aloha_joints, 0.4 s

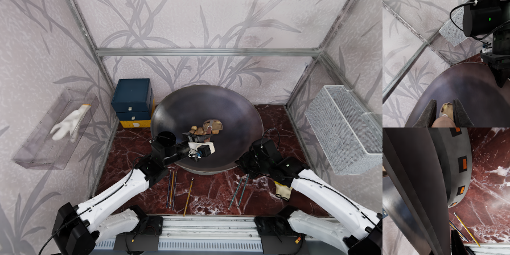R joints 34 59 44 -38 -9 94, 225 -127 164, 43 46 -78, -70 -37 -61, 6. L joints -40 62 46 12 21 46, 242 8 334, 46 -89 -8, -66 -28 -70, 19. Camera -117 70 881, 60 1 -80, 1 -100 -1
[-0.701, 1.074, 0.807, 0.202, 0.365, 0.796, 0.22, 0.591, 1.026, 0.775, -0.657, -0.157, 1.643, 0.07]

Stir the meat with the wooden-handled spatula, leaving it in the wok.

[-0.767, 0.999, 0.820, -0.040, 0.362, 0.665, 0.00, 0.591, 1.026, 0.775, -0.657, -0.157, 1.643, 0.00]
